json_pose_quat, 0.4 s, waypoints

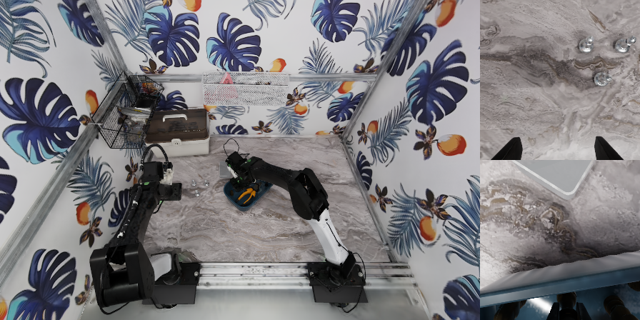R 377 57 39, 25 17 -95, 56 -83 0, 14. L 286 337 137, 49 0 -87, 0 -100 1, 60. Camera -140 47 875, 63 1 -78, 0 -100 -1
{"right": {"position": [0.377, 0.057, 0.039], "rotation": [0.044, -0.944, -0.290, -0.148], "gripper": 0.014}, "left": {"position": [0.286, 0.337, 0.137], "rotation": [0.002, 0.967, 0.001, 0.255], "gripper": 0.060}}

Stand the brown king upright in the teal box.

{"right": {"position": [0.377, 0.058, 0.042], "rotation": [0.044, -0.944, -0.292, -0.147], "gripper": 0.026}, "left": {"rotation": [-0.001, 0.967, 0.005, 0.256]}}
